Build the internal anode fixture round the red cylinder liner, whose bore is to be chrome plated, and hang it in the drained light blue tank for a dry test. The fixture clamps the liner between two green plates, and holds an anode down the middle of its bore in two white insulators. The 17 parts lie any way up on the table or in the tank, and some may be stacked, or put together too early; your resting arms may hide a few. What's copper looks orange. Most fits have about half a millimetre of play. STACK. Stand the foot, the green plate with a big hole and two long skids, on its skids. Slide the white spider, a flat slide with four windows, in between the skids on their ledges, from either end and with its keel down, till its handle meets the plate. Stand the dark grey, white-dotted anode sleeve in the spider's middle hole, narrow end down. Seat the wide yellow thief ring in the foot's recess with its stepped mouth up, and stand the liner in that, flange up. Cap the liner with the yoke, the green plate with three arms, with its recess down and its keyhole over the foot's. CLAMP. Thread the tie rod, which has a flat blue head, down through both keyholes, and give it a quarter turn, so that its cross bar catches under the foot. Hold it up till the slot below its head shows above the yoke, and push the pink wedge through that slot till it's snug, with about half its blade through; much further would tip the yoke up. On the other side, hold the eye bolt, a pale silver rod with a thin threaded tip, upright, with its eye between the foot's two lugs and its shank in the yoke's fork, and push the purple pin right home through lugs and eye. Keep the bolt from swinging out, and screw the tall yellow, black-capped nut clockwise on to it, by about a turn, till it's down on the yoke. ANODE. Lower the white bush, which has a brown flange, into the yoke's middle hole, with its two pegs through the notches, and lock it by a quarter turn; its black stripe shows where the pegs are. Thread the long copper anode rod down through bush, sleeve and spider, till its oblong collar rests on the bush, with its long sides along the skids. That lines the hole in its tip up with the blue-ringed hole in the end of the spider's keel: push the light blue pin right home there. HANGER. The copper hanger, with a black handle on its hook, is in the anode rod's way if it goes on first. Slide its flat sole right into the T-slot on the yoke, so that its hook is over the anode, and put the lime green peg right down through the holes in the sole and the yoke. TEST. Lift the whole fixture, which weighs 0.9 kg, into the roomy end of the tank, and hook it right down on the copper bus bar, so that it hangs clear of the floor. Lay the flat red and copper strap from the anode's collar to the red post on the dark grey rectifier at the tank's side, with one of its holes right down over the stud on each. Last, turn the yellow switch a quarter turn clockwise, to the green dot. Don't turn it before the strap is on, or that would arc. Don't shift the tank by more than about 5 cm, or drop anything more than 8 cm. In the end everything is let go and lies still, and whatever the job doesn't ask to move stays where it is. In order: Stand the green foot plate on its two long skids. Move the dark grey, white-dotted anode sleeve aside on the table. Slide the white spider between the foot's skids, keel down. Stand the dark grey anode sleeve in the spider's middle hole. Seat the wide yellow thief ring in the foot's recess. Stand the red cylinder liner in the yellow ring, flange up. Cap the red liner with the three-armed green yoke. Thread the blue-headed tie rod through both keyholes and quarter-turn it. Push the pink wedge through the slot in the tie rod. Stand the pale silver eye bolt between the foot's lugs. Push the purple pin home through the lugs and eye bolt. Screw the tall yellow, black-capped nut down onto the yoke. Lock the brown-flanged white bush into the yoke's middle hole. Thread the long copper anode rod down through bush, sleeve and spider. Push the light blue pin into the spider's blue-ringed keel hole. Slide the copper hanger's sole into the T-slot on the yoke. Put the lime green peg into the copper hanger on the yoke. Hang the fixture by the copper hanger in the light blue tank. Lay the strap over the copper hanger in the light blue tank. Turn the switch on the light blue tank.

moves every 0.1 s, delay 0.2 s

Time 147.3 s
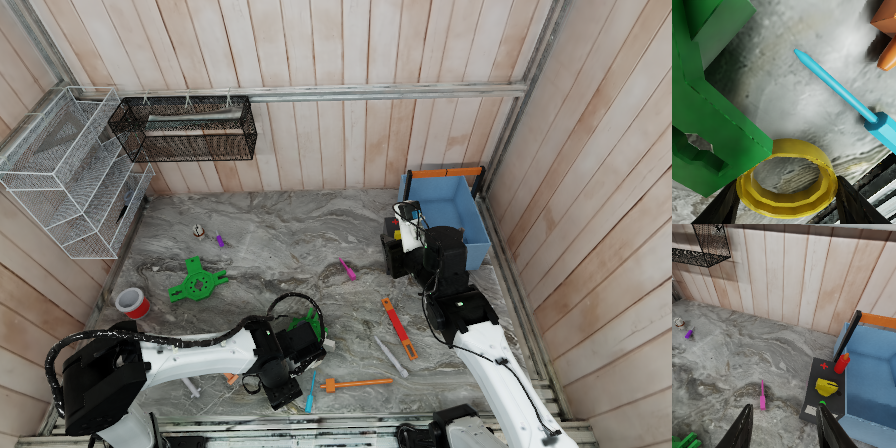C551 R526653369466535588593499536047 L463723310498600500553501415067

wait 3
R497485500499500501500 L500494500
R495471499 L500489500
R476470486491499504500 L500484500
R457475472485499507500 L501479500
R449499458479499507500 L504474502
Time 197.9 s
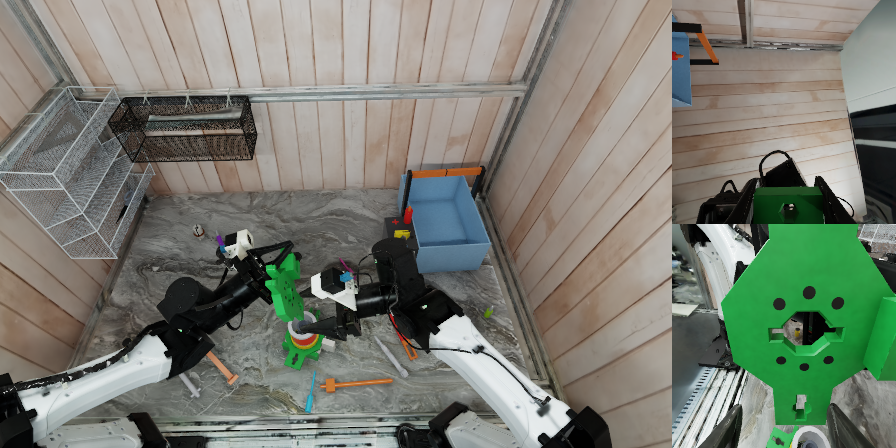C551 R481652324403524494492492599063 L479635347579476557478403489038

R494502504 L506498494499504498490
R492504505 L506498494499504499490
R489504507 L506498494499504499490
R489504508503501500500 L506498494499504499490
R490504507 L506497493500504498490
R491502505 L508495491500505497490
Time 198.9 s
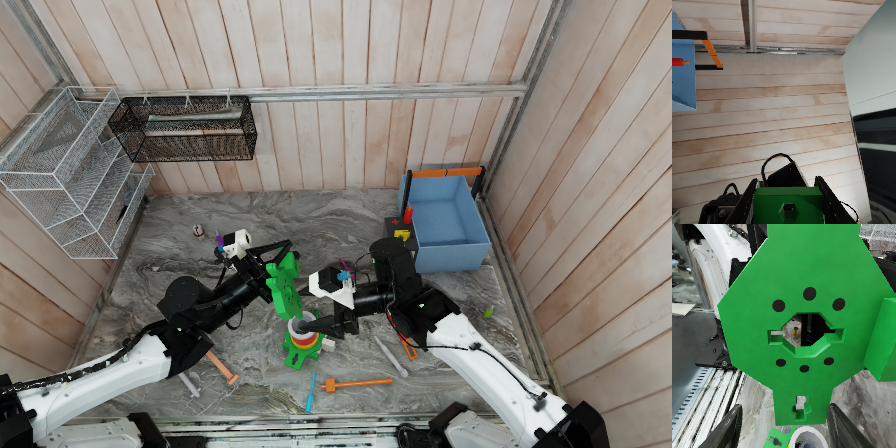C551 R480653325403524495493492599063 L478636348578477559480403489038

R492501503 L509495489500506497490
R492501503 L509495489500506497490
R492501503 L509494489500506497490
R492501503 L509495489500506497490
R492501503502500501460 L509495489500506497490
R492501503502500501460 L509494489500506497490
R492501499501498501460 L508494491500505497490
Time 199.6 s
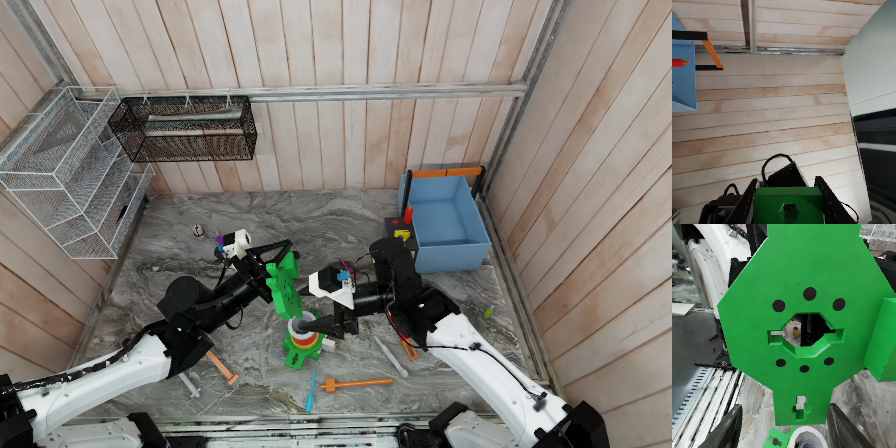C551 R480653326403524496494491599054 L478636348578477558480403489038

R494501499501498501476 L508493490500506497490
R495501503502500501486 L509493490500506497490
R495501503502500501486 L509493489500506497490
R495501503502500501486 L509493489500506497490
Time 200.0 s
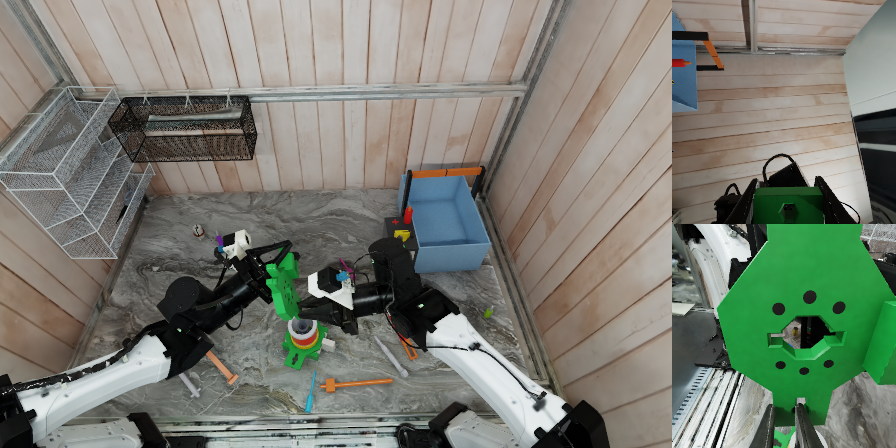C551 R480653325403524495493492599016 L478636348578478559480403489038

R495501503 L509493490500506497490
R495501503 L509493490500506497490
R495501503 L509493490500506497490
R495501503 L509493490500506497490
R495501503 L509493489500506497490
R495501503 L509493489500506497490
R495501503 L509493490500506497490
R495501503 L509493490500506497490
R495501503502500501514 L509493490500506497490
R495501503502500501505 L509493490500506497490
R495501503 L509493490500506497490
R497501507 L507493492500505497490
R498501508502503500500 L505493494500504497490
R499501508502504500500 L504493495501504497490
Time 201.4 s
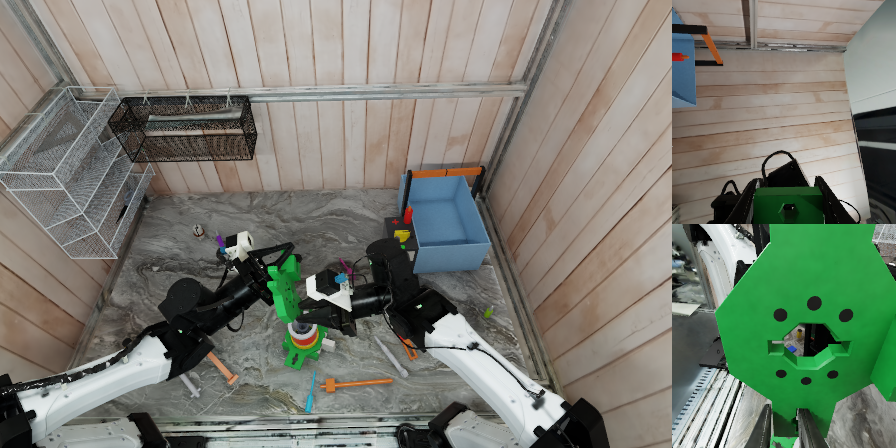C551 R479653324403523492490492599020 L479636347579477558479403490038

R499501508502504500500 L504494495501504498490
R500501507501504499500 L504495495501503498490
R500501507501503499500 L504495495501503499490
R500500507501503499500 L503496495500503499490
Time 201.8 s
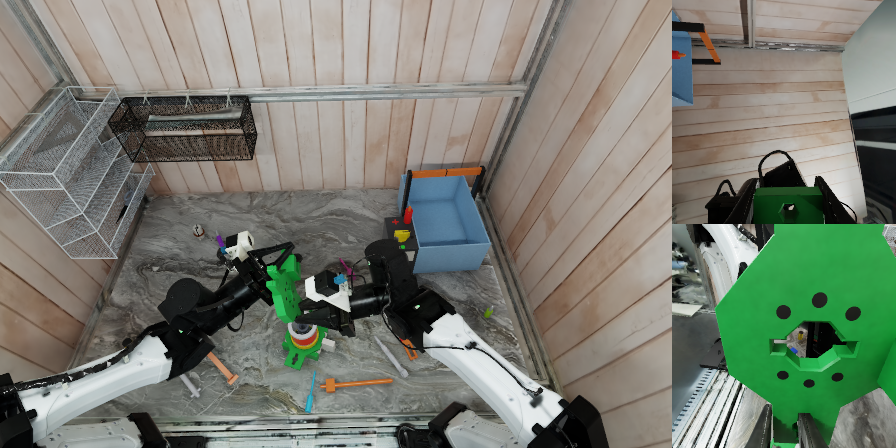C551 R478653323403522491489491599020 L479636347579476557478403490038

R500500507501503499500 L503496496500503499490
R506499506501503499500 L503497496
R512498505500503498500 L503497495
R512498505500503498500 L502497495
R515497504500503498500 L502498495
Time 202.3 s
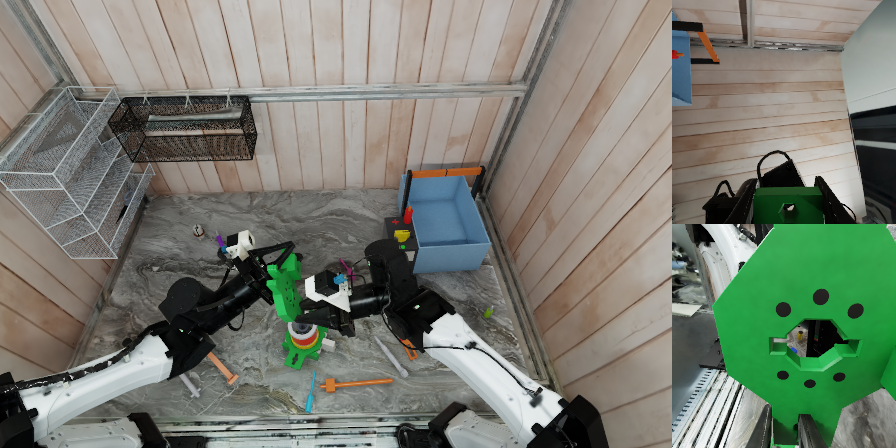C551 R478653324403523491489491599020 L479635347579476557478403490038

R515495504500503499500 L501498496
R516494504500503499500 L501498497
R514494503500503499500 L500498497
R514493503 L500499498
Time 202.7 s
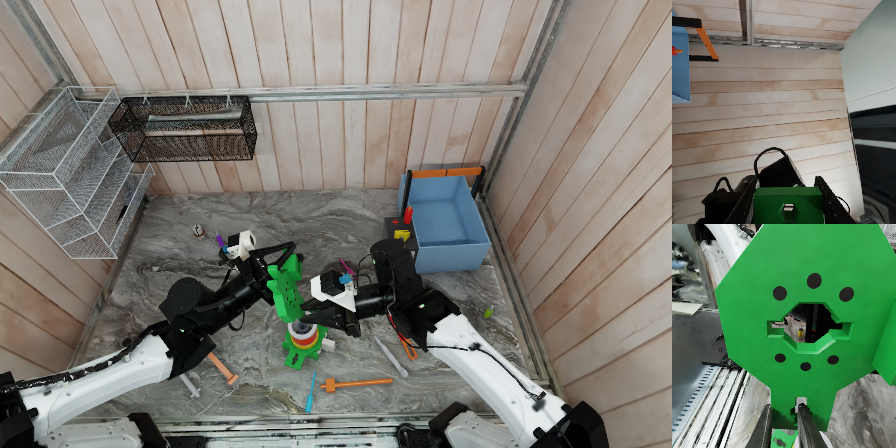C551 R481654324403523491489492599019 L480635346579476556477403491038

R515493504500503499500
R515492504
R509491494 L494500506501496500490
R505492486498494501500 L490500512501492500490
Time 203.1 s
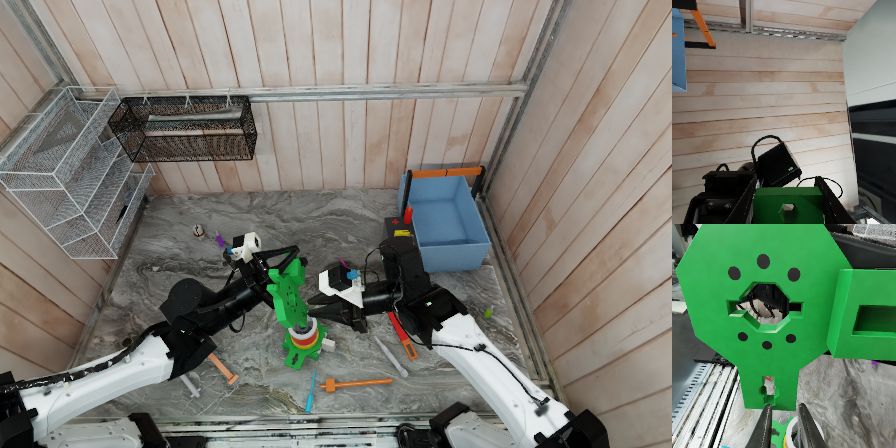C551 R485654328403525498496492600020 L482635343583476550476403493038

R503492485498494501500 L490500513501492500490
R503491485498494501500 L491501512501492500490
R503491485498494502500 L493501509501494501490
R502491485498494502500 L496501505501496501490
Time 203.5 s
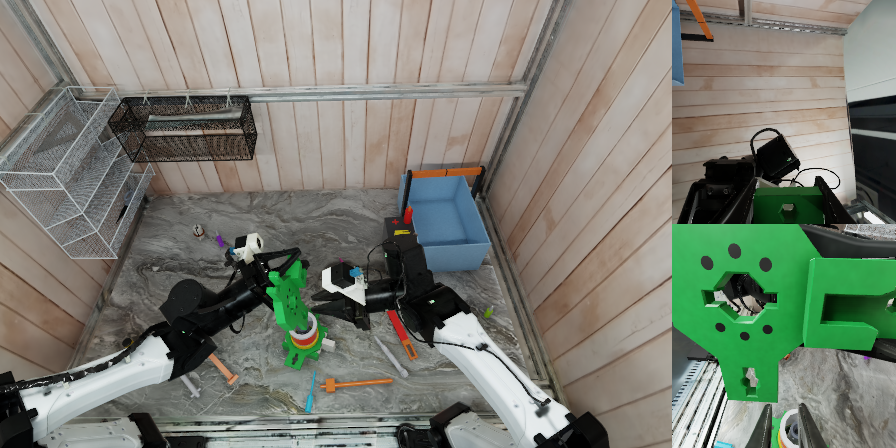C551 R486654329403526500498491600020 L482634343583475550475403493038

R502492486498494502500 L498502502
R502493487498494502500 L499502500
R501494490499495502500 L500502499
R501498494499497501500 L500502499
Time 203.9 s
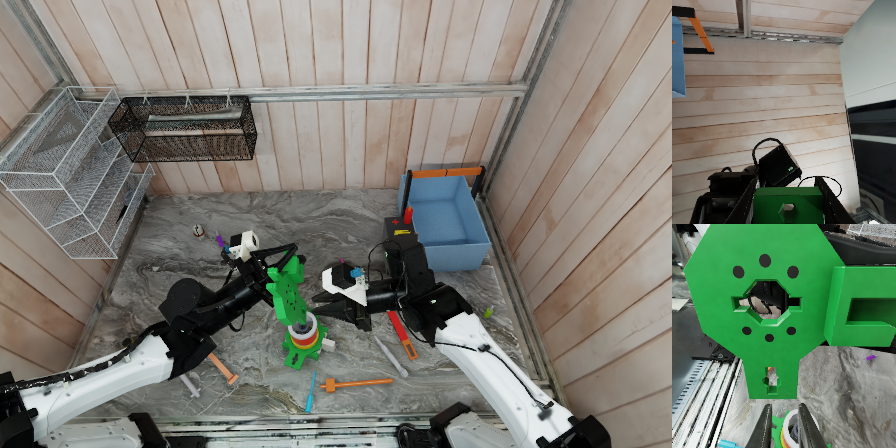C551 R486653327403526498496491600020 L481634345581475553476403491038

R500500497 L500502499
L501503499
L501503500
L500504500
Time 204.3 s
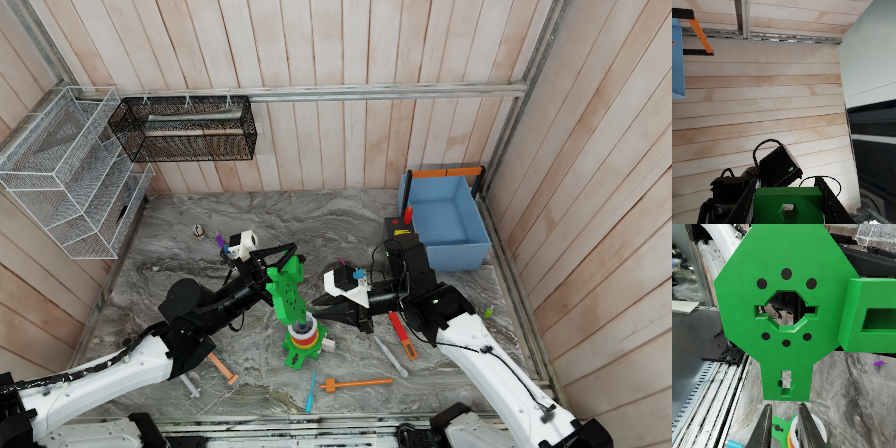C551 R486652325403525494492492599020 L481634345580474554476403490038

L500503500
L501503500
L500503500
L500503500
L500503500
L500503500
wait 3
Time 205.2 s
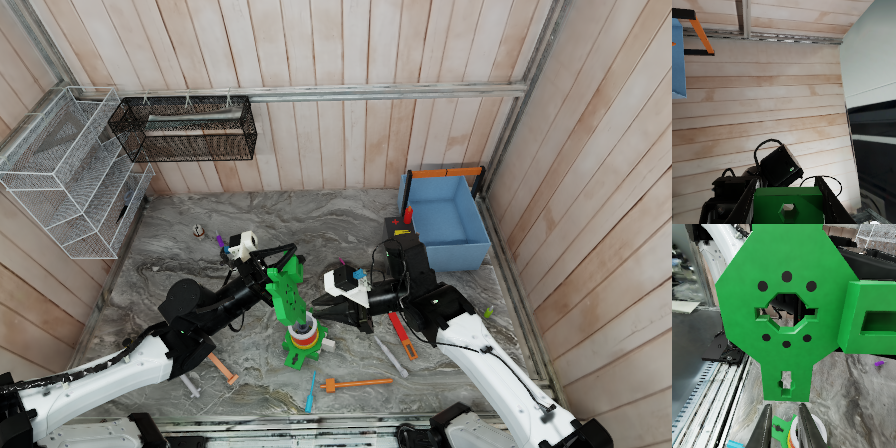C551 R486652325403525494492492599020 L481634345580475554476403490038

R500500501500501500540
R500500501500501500540
R500500501500500500528
R500501501500500500508
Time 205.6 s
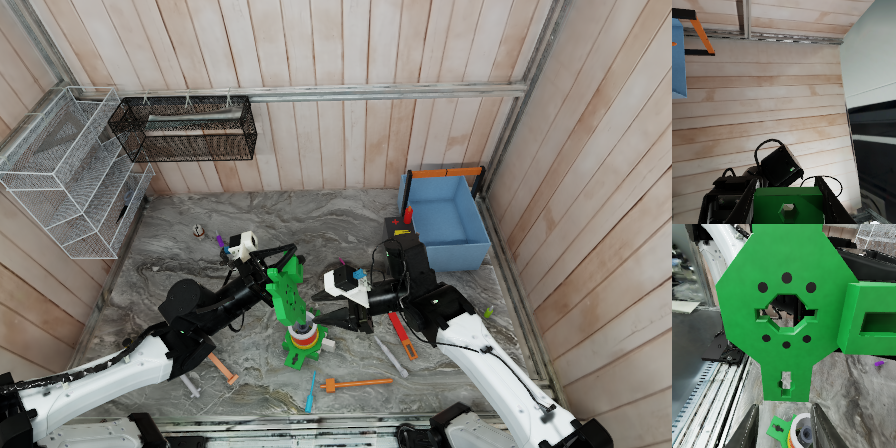C551 R486652325403525494492492599049 L481634345580475554476403490038

hold
hold
hold
hold
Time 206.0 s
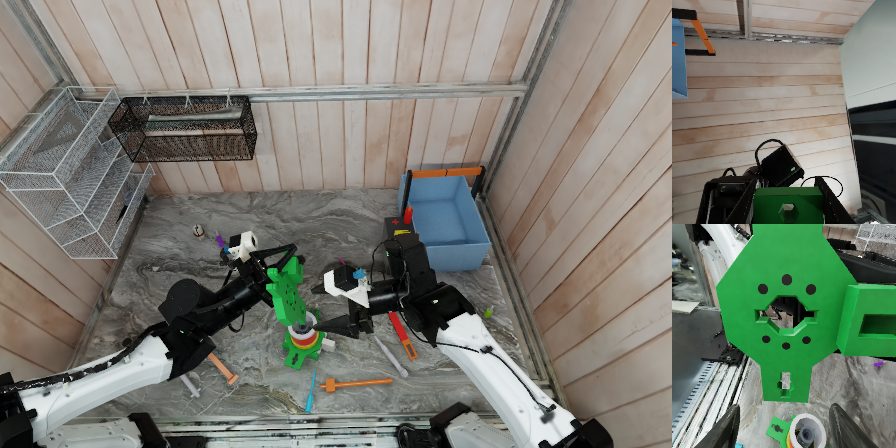C551 R486652325403525494492492599066 L481634345581475554476403490038

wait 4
R494501500500502501500
R488502499501504503500
R483504499500504502500
R481503498500503502500
R482499501501503502500
R482502503500503501500
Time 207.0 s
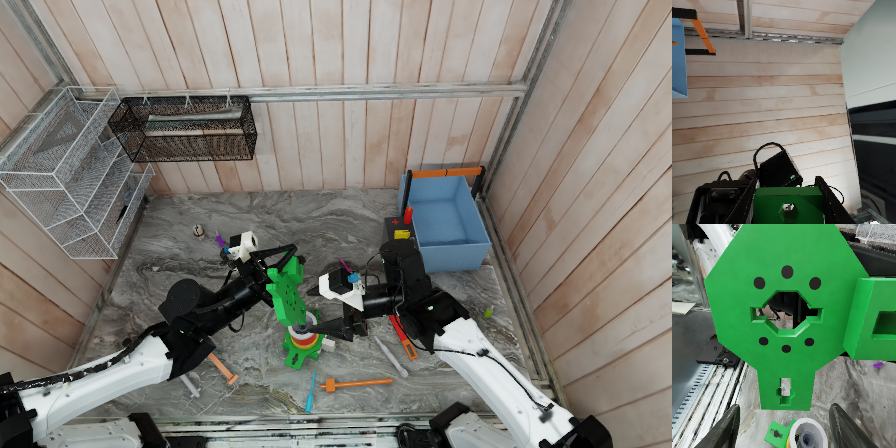C551 R483653325403523496494491599066 L481634345581475554476403491038

R484505503
R486506503
R491504502
R495504500
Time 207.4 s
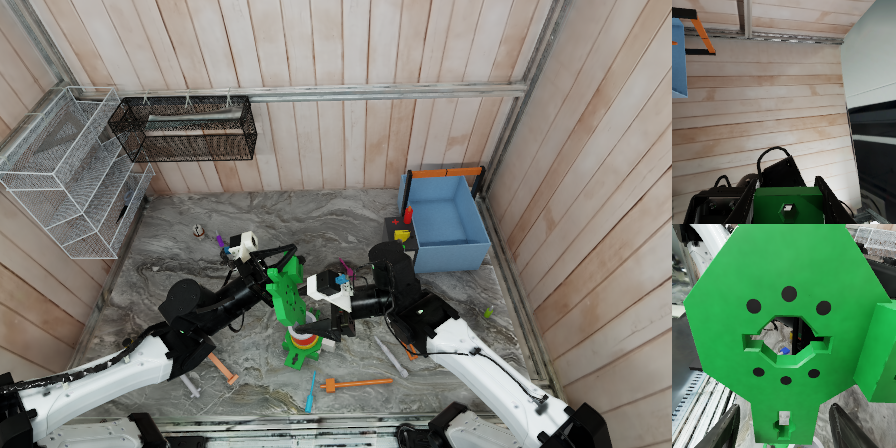C551 R478653325403522497495490599066 L481634345581475554476403491038

R497504499
R497504499
R497504498
R498504498
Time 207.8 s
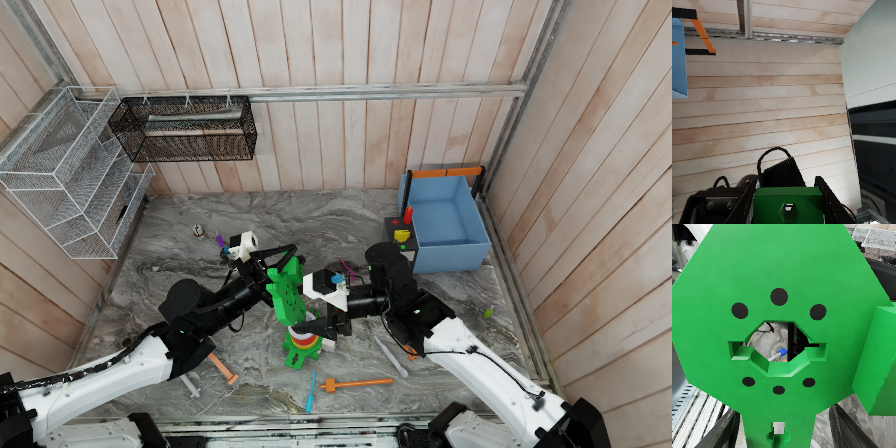C551 R477653326402522499496489599066 L481634345581475554476403491038

R498504498
R499502499
hold
hold
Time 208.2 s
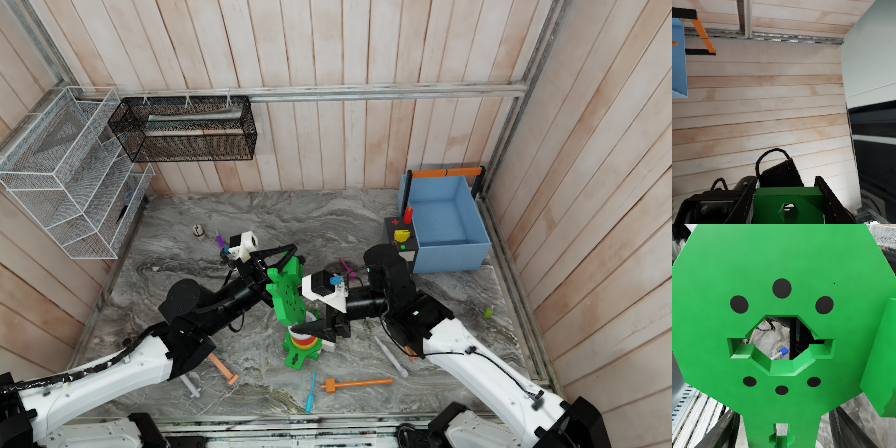C551 R477654325403522499497491600066 L481634345581475554476403491038

hold
R500500500500500500460
R500500500500500500460
R500500500500500500460
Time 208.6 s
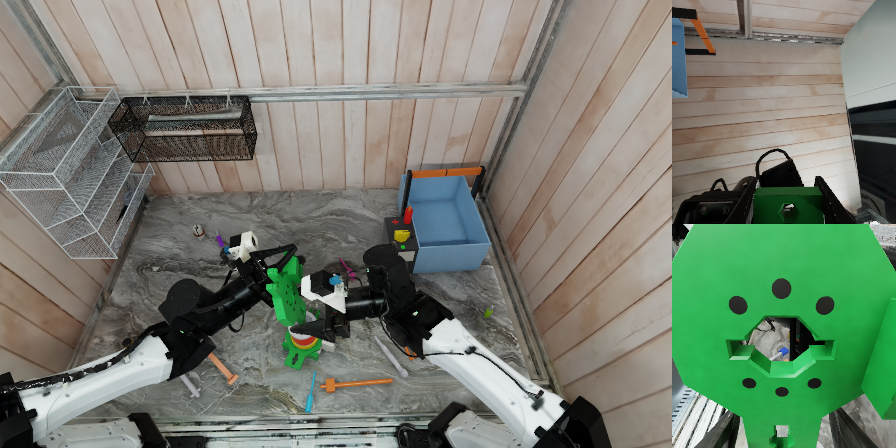C551 R477654325403522499497491600057 L481634345581475554476403491038

R501500501501500500462
R500500501501500500462
R500500501501500500462
hold
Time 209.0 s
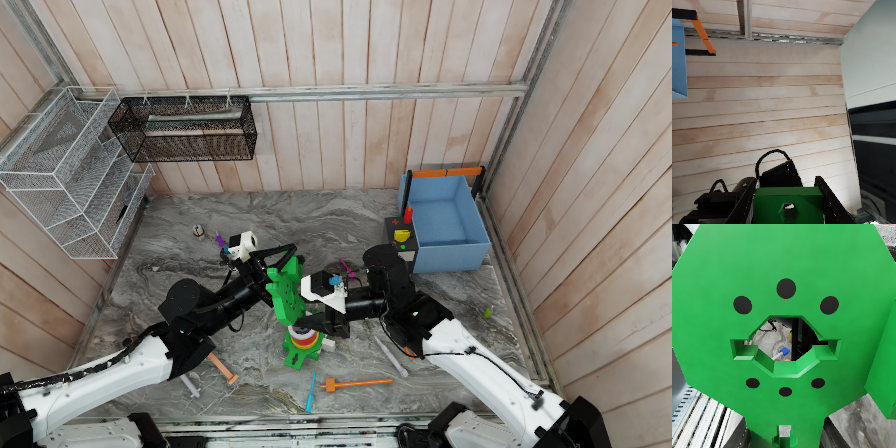C551 R477654325403522499496491600040 L480634345580475554476403491038

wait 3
L501500500500500500515
L501500500500500500515
L501500500500500500514
R501498499
R501497498
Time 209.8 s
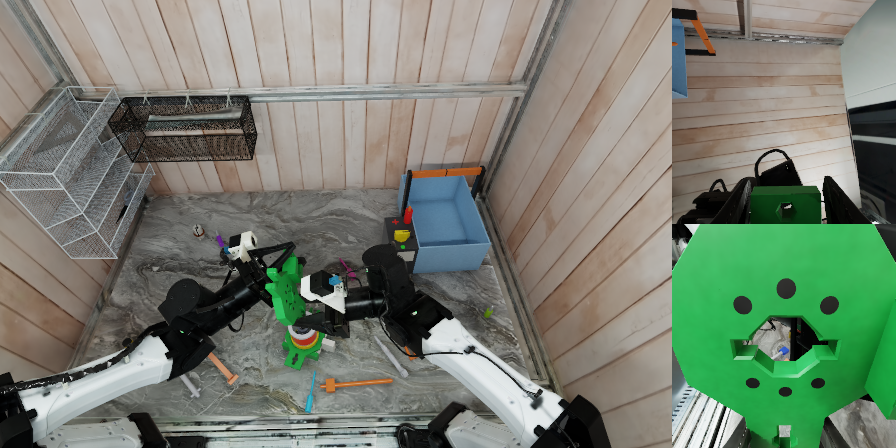C551 R476654325403523499497491600040 L480634345580475554476403491051

R501497498
R500497498
R501497498
R501497498
R501497498
R500498498 L488504493
R500498498 L475507485
R500498498 L466510478
R501498499 L464510477
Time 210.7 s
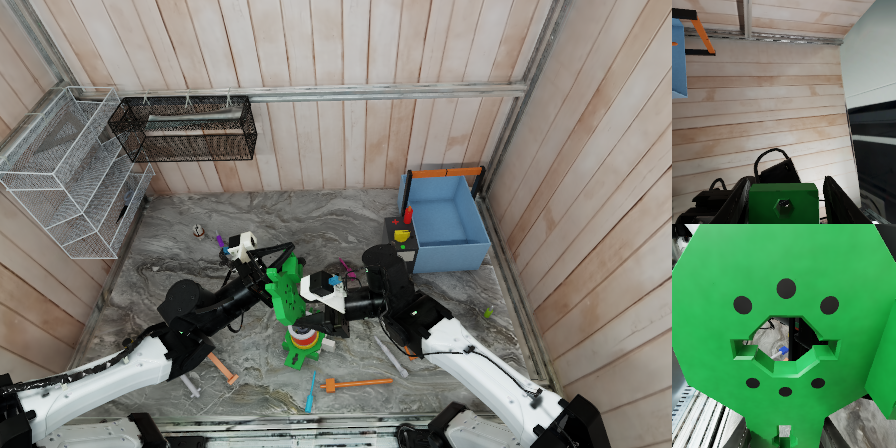C551 R476654325403523499497491600040 L479635344580475554476403490051

L472510482
L479512487498501503500
L485514492496501504500
L488517494495502505500
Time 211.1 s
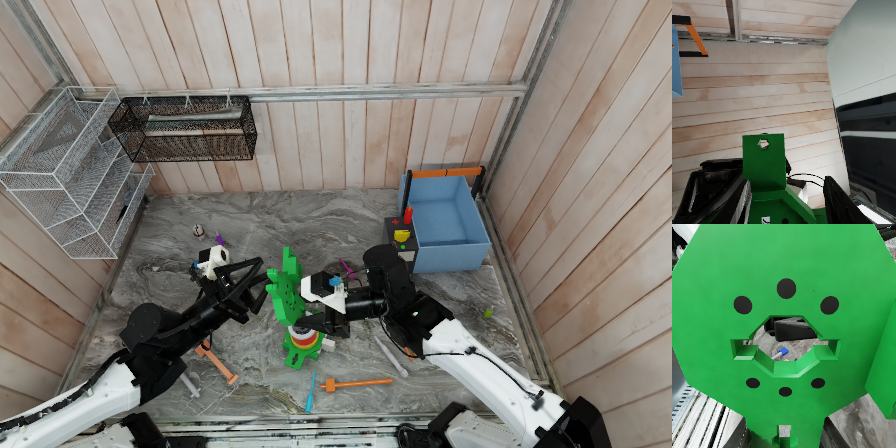C551 R477654325403522499496490599040 L467633336579469554472405486051

L487518493495501506500
L486518492496501507500
L486523494497500512500
L487528496499499516500
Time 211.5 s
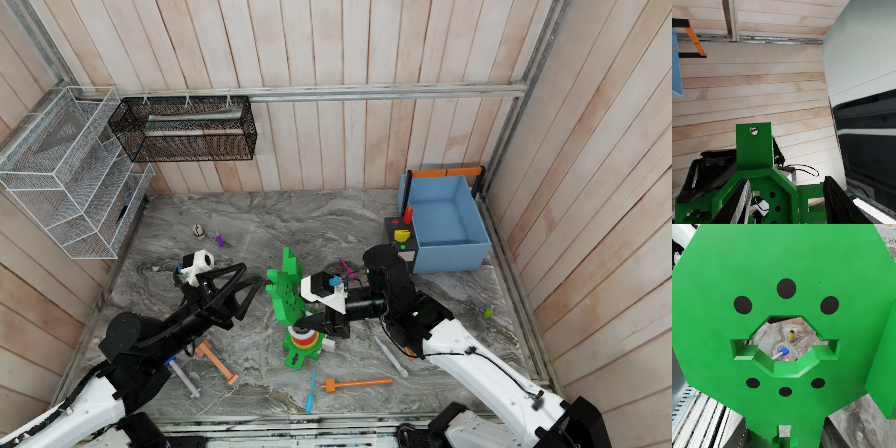C551 R477654325403522498496490599040 L461632332579469553473405485051

L494539504502498525500
L499547509504498531500
R503504501495506497490 L504553515507499536500
R507507501490511495490 L507553517510500539500
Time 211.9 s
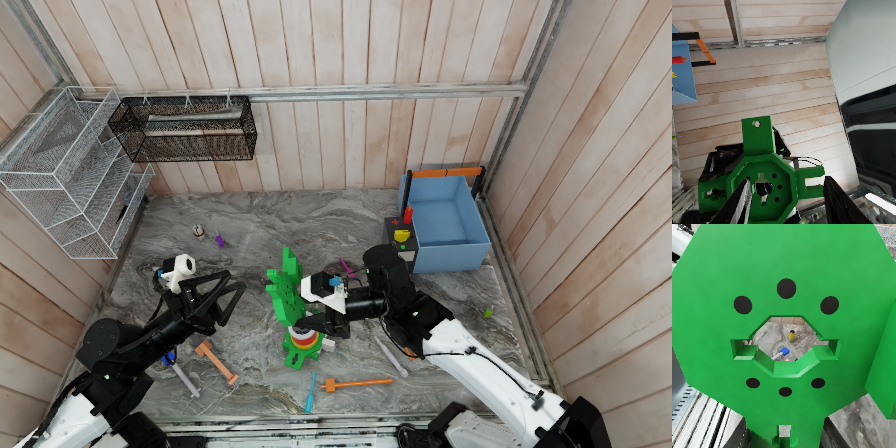C551 R477654325403522498496490599040 L455634330580475554484404479051

R505514502484520492490 L507548516513503540500
R501521503479526489490 L505544515516505539500
R497529504474531486490 L501543512517508538500
R497533510472535485490 L500543510517510537500
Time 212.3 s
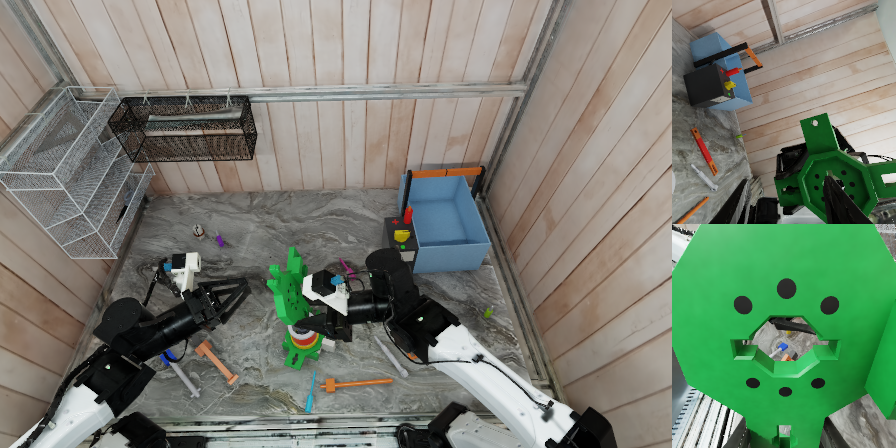C551 R478655324404526505505498600040 L456648336584500555519406471051

R500534514472538484490 L498541506516513535500
R501531516473540484490 L497537503516515532500
R501528517473542484490 L495535501515517529500
R500524518473543484490 L495534499513518527500
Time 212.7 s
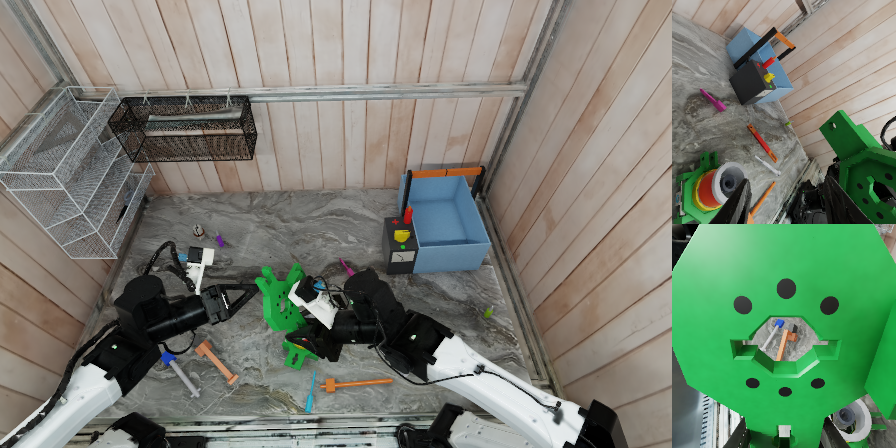C551 R476665321413545519531522592040 L456660341584522551546423456051

R501523517474545484490 L494532497512520524500
R502524516474545483490 L494530495512521522500
R503525513475543483490 L493528493512522520500
R505525511476542483490 L493527490511523518500
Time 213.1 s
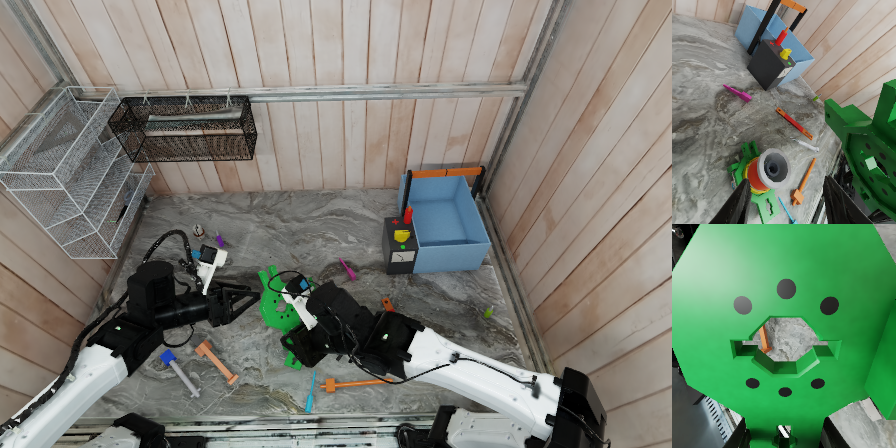C551 R473674322433568529565536566040 L454669343583537543556444439051

R506523508478539484490 L492525489511525515500
R507522505479536485490 L491523488511527513500
R507520503482532485490 L490521486511529511500
R508520502483529485490 L491519484512530508500
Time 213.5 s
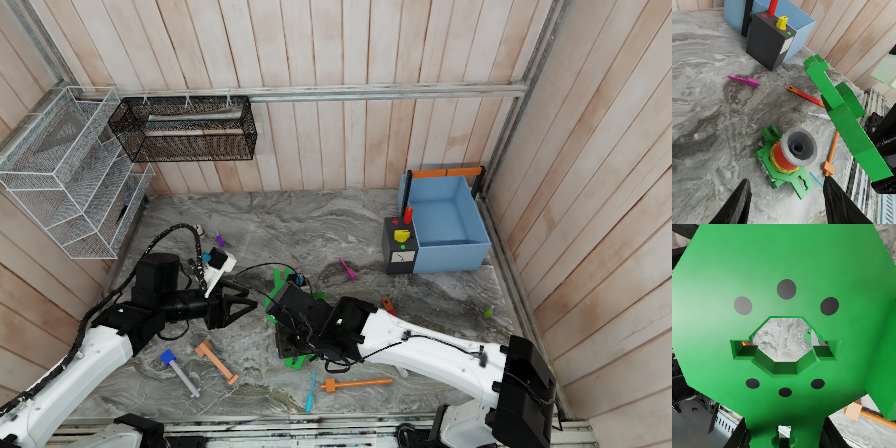C551 R471682323457586527589536528040 L451677343582547533552463423051

R508517501486525486490 L490515482514532504500
R509516500488522487490 L489512480515533500500
R509513499490518489490 L492521483518533495500
R509511499492515490490 L496531485519533490500
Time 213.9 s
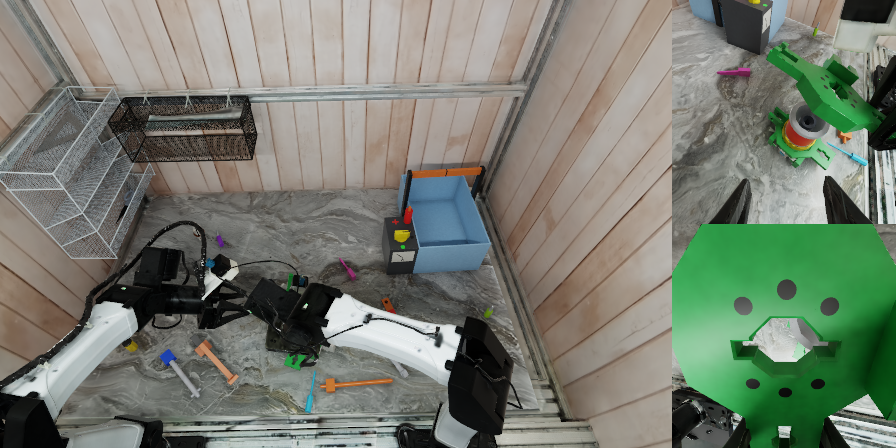C551 R470687324474595519596527497040 L446682343583552520533481408051

R508511499493512491490 L503535485513525490500
R508512500493511491490 L507532486507516491500
R508516500492511490490 L510524485503509492500
R508520501492512490490 L511523486499505493500
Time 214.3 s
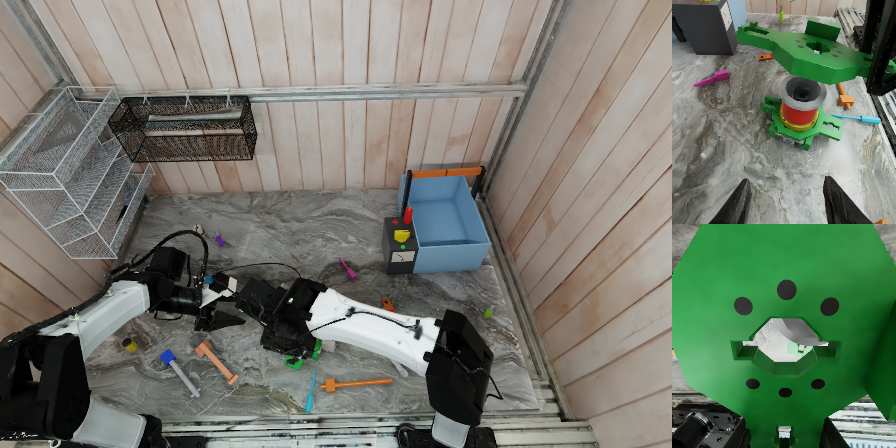C551 R470690322481597513596521482040 L444693343587549505507499400051

R508522501494509491490 L511525487496504494500
R509521501497506492490 L511526487494503494500
R509514502499504493490 L508518488493502494500
R510511503500503494490 L505510489492501495500
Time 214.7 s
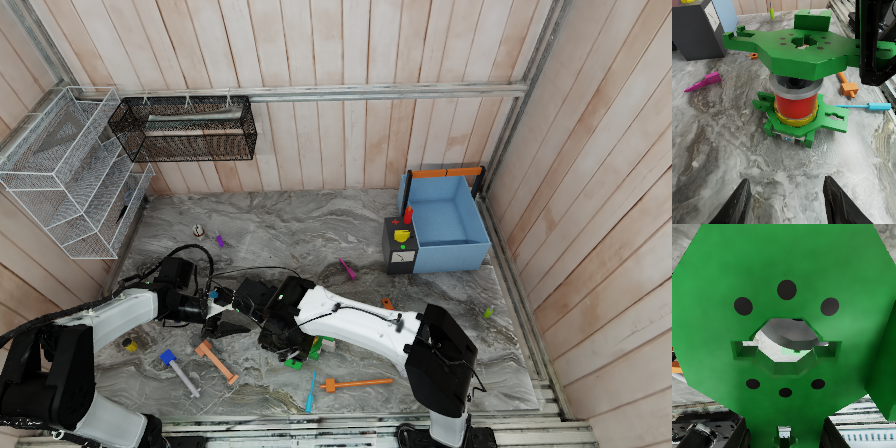C551 R469694322486599506595515472040 L446700342588547505502506400051

R511511502500502493490 L504503490492501495500
R511511502501501493490 L504502488491501495500
R511511502501501493490 L503502486489501495500
R511511502501501493490 L503503485489501495500
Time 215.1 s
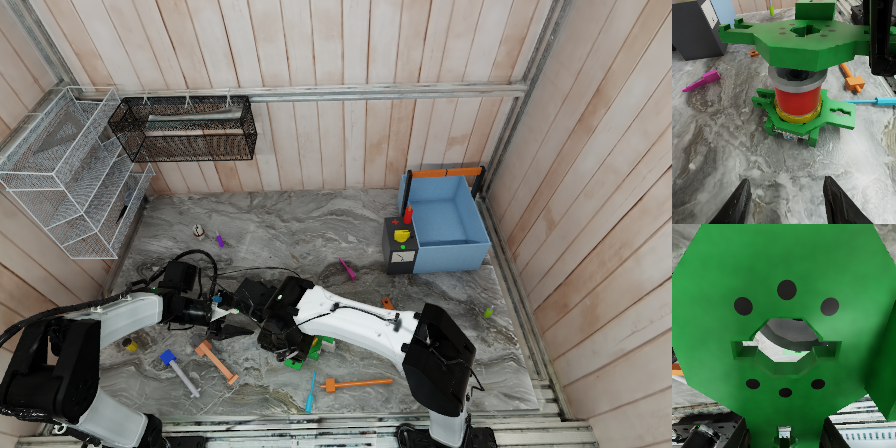C551 R469695322486599506594515470040 L447703343588547506502509400051

R510510503501501493490 L503503486489501496500
R509507503501501495490 L502503488491501498500
R507503502501501496490 L501501493495500499500
R505500501 L500500496
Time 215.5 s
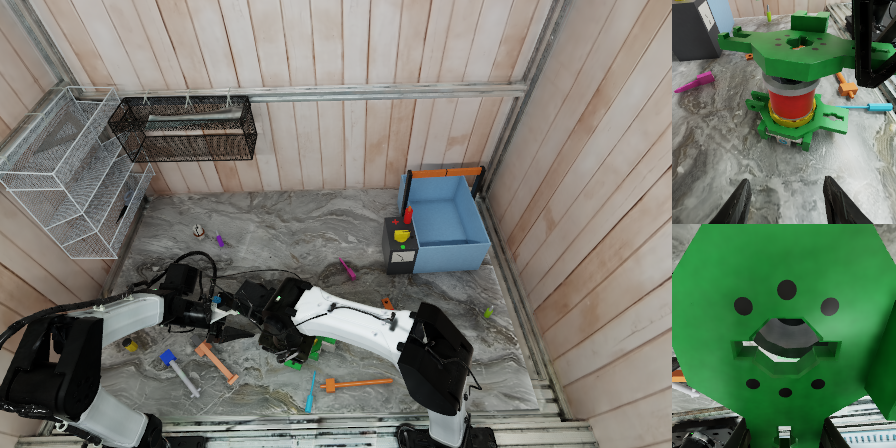C551 R470697322489599506595512470040 L447704340590544503501503400051

R503499501
hold
hold
hold
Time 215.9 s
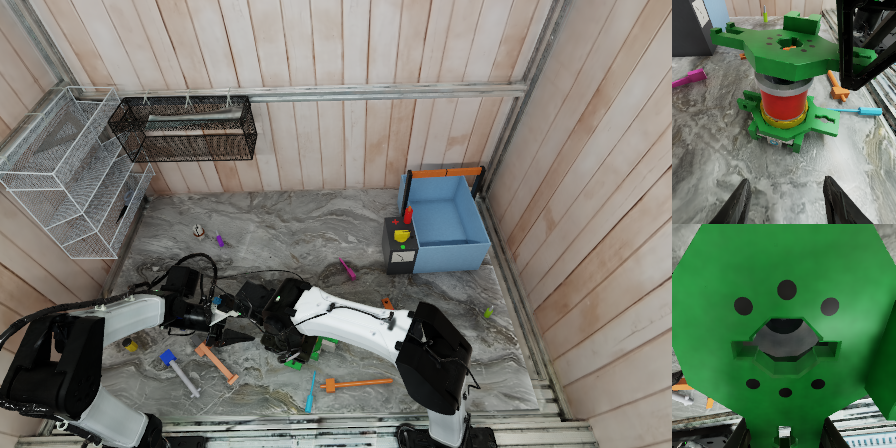C551 R471698323492599507595510469040 L448704339590543501501499400051

hold
hold
hold
hold
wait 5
